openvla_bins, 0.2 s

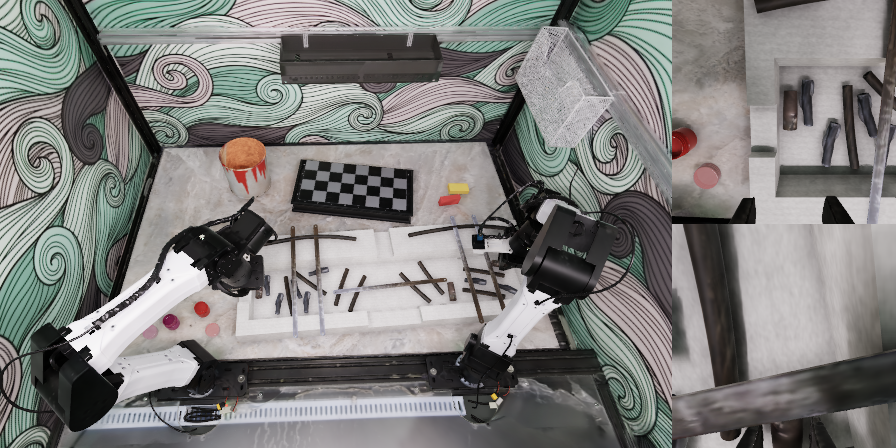R 446 103 1003, -9 54 84, 18 -82 54, 24. L -198 122 830, -3 29 96, 100 -6 5, 36. Camera 918, 1 -55 -83

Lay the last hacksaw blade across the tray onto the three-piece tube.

124 122 109 121 125 130 65 128 128 128 128 128 128 98
